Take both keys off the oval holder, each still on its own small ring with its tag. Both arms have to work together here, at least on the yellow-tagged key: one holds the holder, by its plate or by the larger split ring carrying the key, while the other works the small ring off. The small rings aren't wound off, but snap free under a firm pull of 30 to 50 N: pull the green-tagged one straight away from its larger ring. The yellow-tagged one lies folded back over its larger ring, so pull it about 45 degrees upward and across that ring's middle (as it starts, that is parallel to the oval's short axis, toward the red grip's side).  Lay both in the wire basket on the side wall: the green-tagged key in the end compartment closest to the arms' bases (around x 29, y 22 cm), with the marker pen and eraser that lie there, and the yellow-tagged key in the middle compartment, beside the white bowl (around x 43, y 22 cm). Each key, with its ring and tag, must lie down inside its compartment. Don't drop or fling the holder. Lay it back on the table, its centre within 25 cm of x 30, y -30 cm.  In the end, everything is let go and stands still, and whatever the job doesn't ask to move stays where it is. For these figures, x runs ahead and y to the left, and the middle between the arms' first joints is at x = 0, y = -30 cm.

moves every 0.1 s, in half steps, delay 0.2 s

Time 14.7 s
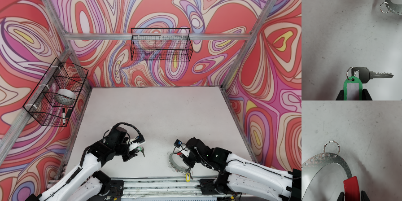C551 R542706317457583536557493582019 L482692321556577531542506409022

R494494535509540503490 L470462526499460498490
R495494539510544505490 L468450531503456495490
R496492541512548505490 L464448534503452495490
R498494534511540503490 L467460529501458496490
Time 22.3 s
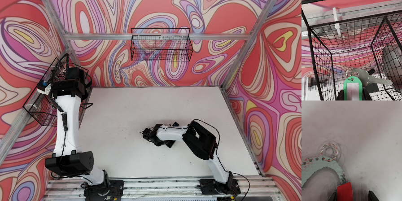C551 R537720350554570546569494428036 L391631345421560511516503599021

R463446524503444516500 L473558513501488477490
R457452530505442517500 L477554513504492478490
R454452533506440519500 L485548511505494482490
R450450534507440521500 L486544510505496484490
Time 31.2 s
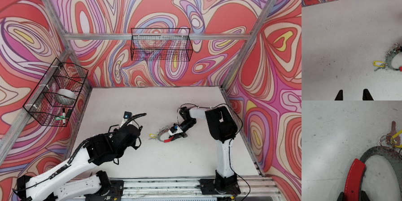C551 R531720346433562459448500585019 L475661333511563577598506481024

R502418480504512499490 L585534482500538492500
R502414479505516503490 L583530483500538492500
R499420469506522505490 L584532480498538492500
R496432466506528505490 L586530480499540490500
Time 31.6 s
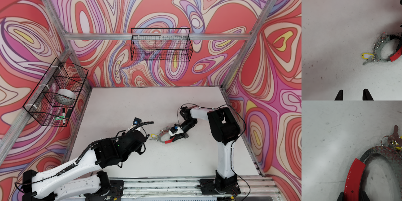C551 R532716342435563458449504586019 L484670329523566571593506464024

R495440464506530506490 L584528480499538490500
R490438468509532508490 L586530480499540490500
R487438473511534509490 L588530481498542488500
R487440477510532512490 L582524481498540488500
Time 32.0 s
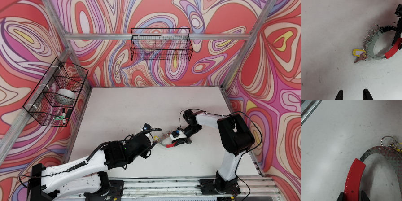C551 R534712333433565465459507591019 L494679326533569564586506449024

R487440477510534512490 L574522488500534487500
R487444479509534510490 L565512494502526487500
R489446478509532510490 L558510497504520486500
R489450497509524510490 L546498498504514486500
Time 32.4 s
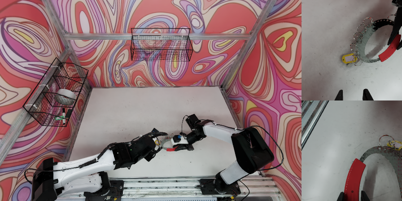C551 R534708324429566476473506596019 L503687324542572555577504436024

R489454505509522510490 L538494501504510486500
R491460505509520510490 L531490505504508486500
R492460496511518509490 L527494506505506488500
R491456499514516510490 L523496506503506491500
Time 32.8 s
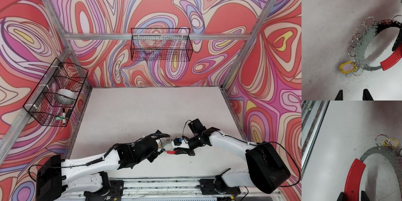C551 R534705319427566484484507598019 L507691324545572553574503432024

R489456505514514510490 L523494506503504491500
R489458505514512510490 L523492506503504491500
R489460505512512511490 L521494506503504491500
R491460505514512510490 L519494507503504491500
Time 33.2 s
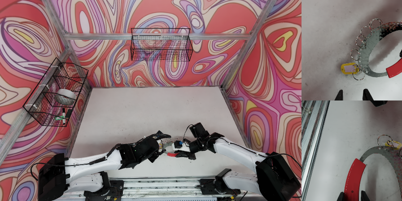C551 R534704315426567489491507599019 L508693324546572552573503432024

R491460511514508512490 L518490505503504491500
R490462516514506512490 L516486505503504491500
R489464520514504512490 L516484503503504491500
R489464518514502512490 L514484504503504491500
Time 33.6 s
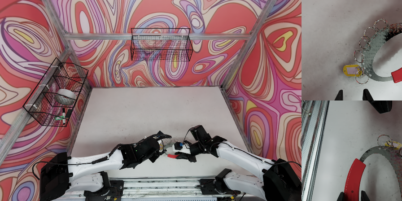C551 R534703313427567491495507600019 L509694325547572552573503431024

R487464519514502512490 L514484504503504491500
R487462519517500514490 L511486503504502492500
R488466516514500512490 L509488501503502495500
R491474513511500509490 L504492501
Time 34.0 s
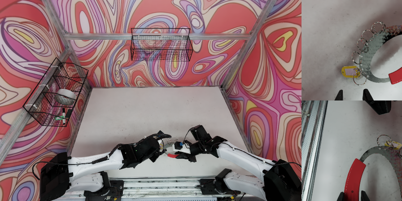C551 R534702314426567493496506600019 L510693325549570552572501431024

R494484508506500505490 L502496499
R495490506 L500496500
R497490505
R497492505
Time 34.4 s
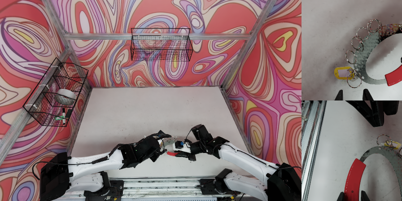C551 R533700315424565496496501600019 L511692325550569552572501430024

R497492503
R498494501
hold
hold
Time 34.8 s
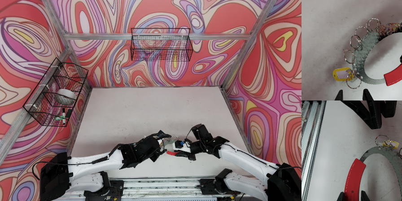C551 R533699316423564497496501600019 L511692325550569552571501430024

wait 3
L509502508500504500500
L515504514502508499500
L522506516501510497500
L523504512501510497500
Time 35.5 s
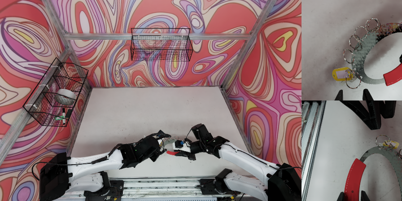C551 R533699316423564497496500600019 L511692325551569552571501430024

L524504509501510497493
L524500509501510497493
L525502513501510497500
L526500515501510497500
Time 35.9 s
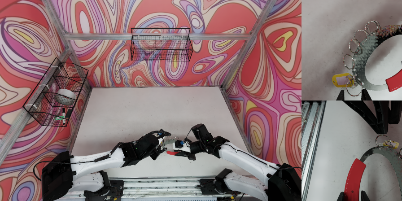C551 R533699316423564497496500600019 L512693327553568550568501427019

L528496516503510497500
L527490513503508495500
L524486509503506495500
L521482508503504495500
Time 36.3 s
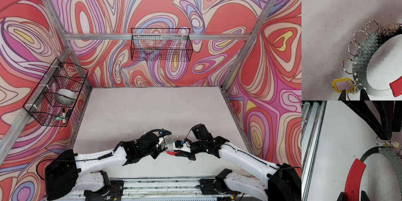C551 R533699316423564497496501600019 L514695329554569548566501425017

L519482509503502495500
L518484509
L518486509
L515488508
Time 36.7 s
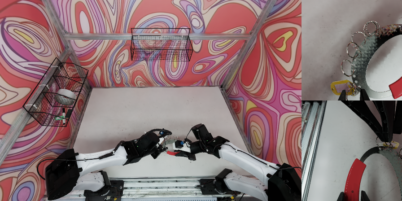C551 R533699316423564497496501600019 L514695329555569547565501424017

L509492503
L504496501
hold
hold
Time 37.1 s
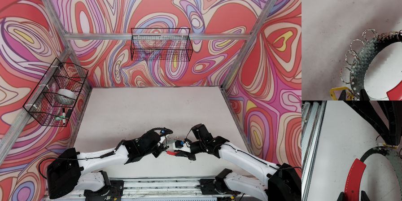C551 R533699316423564497496501600019 L516693330556568548564501424017

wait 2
L502506499
L503512501
L503516501
L500520500
L497518499
L495524497
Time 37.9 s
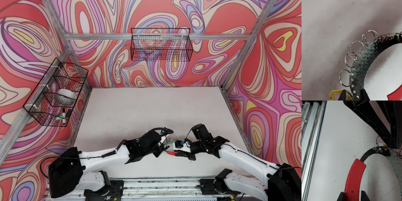C551 R533699316423564497496501600019 L517694331556567548565501424017

L492532494
L489534493
L487532491
L487526493
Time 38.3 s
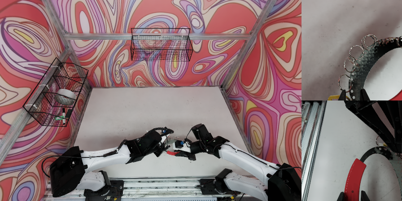C551 R533699316423564497496501600019 L518694331557566549565500424017

L489524493
L487524491
L489522491497500505483
L492512496499500503482
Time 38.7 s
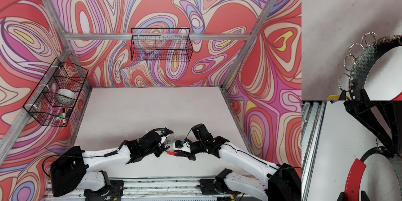C551 R533699316423564497496501600019 L518696331557566549565500424017

L497504499500500500495
L497502499
hold
hold
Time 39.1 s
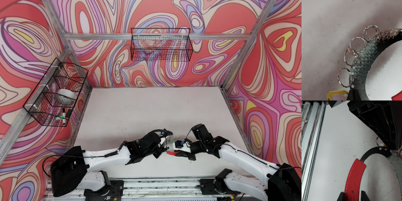C551 R533699316423564497496501600019 L517697330557567548565500424002

L497502499
L497502499
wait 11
R498494494501492504490 L496494487504514499499
R498488486504486505490 L492486473509526495499
R498482480504480507490 L491480463514538491499
R499478477506478506490 L494476460516544491499
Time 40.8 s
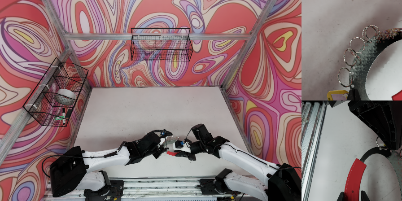C551 R533699315423564495495501600019 L517697329558566547563501422002

R501478477506476506490 L498476459514548491499
R502480474506476506490 L499478456512550492499
R502480472506474506490 L498478454510552491499
R500480473504474507490 L500478452507552489499
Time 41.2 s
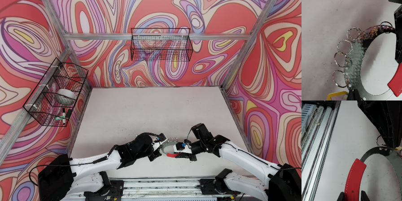C551 R532696312422561488484499599019 L515693324570559540547503412002

R499478471502474508490 L499478450505554490499
R498480467500474508490 L500480446503554491499
R498480465501472510490 L499480442499556490499
R497480463499472511490 L498482440496556489499
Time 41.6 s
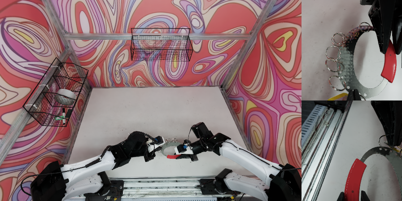C551 R532692309422560483474495597019 L513689320581552526528505404002

R497480463497470509490 L494482441495556489499
R496478461497470509490 L494478441493556490499
R494476460495470512490 L493476444490554488499
R494474460495470512490 L493472444486554490499
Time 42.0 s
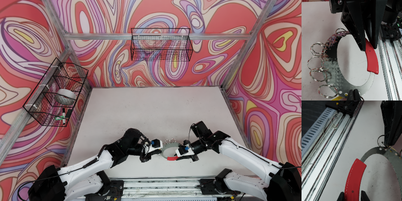C551 R532690307422558477466491594019 L513686314588547508507504400002

R495474458493470513490 L494472445484552488499
R493474458493470513490 L494470445482552489499
R494472454491470513490 L492468448479552486499
R494472454490470514490 L490466449477550486499
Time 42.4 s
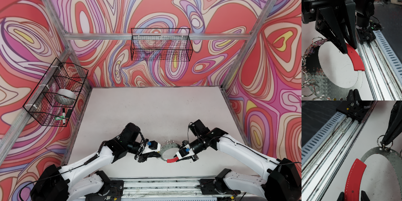C551 R530687304424557469455488589019 L512683308589542485484500401002

R512492452485478498490 L488470462479536488499
R531514451481486485490 L485474471482522491499
R548532452477492472490 L483476480483510493499
R560548452475498460490 L487474485483506493499
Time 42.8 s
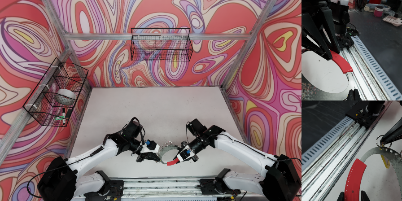C551 R530685301427556461445486582019 L510680301585535462462491408002

R573562450473500448490 L485474486479504494499
R587580444469502434490 L481474485478502496499
R587578444469504434490 L483476486478502496499
R587578444467504435490 L483476486479502498499
